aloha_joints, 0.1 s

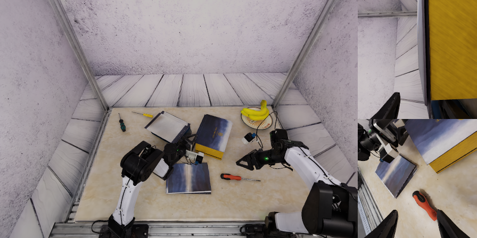R joints -7 79 53 -55 -45 -34, 267 -218 134, 22 69 -69, 58 -66 -47, 55. L joints -33 126 47 76 11 91, 417 -10 98, 71 -70 -3, -1 3 -100, 49. Camera -130 58 880, 66 1 -75, 0 -100 -2
[-0.578, 2.196, 0.826, 1.334, 0.190, 1.580, 0.57, -0.121, 1.385, 0.933, -0.951, -0.790, -0.597, 0.63]

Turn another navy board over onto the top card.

[-0.586, 2.220, 0.828, 1.335, 0.182, 1.565, 0.58, -0.145, 1.371, 0.947, -0.965, -0.826, -0.506, 0.65]
